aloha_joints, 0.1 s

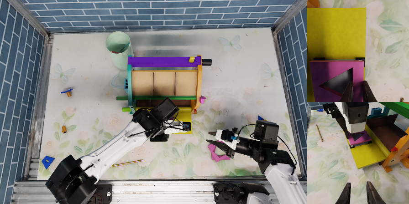R joints -7 65 26 -31 -60 -66, 213 -188 113, 30 83 -47, 94 -34 0, 24. L joints -47 110 80 -49 11 42, 247 -9 75, -1 -27 -96, -100 2 0, 16. Camera 154 18 868, 26 2 -97, -1 -100 -2
[-0.816, 1.918, 1.400, -0.850, 0.190, 0.739, 0.18, -0.125, 1.134, 0.462, -0.538, -1.052, -1.154, 0.26]

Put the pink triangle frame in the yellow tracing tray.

[-0.811, 1.917, 1.387, -0.845, 0.190, 0.735, 0.00, -0.125, 1.134, 0.462, -0.538, -1.052, -1.154, 0.26]
